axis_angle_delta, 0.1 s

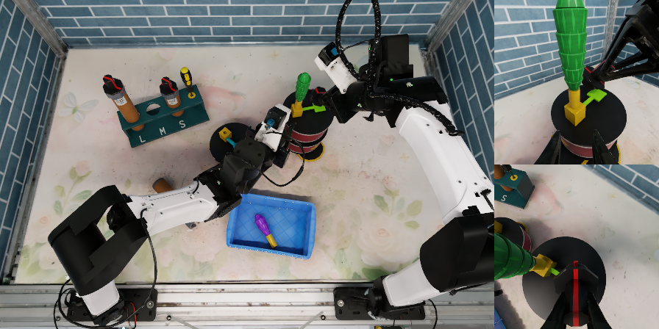R 429 -185 200, 48 43 -76, 66 -75 -1, 20. L 378 -94 176, 81 -56 -17, -57 -82 -1, 32. Camera 10 -12 845, 37 1 -93, 0 -100 -1

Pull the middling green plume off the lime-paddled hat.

right position: 0.1 -0.2 0.1; rotation: -0.22 0.09 -0.97 0.8; gripper: 0.8
left position: 0.2 -0.1 0.9; rotation: -0.71 -0.70 0.00 2.1; gripper: 3.1
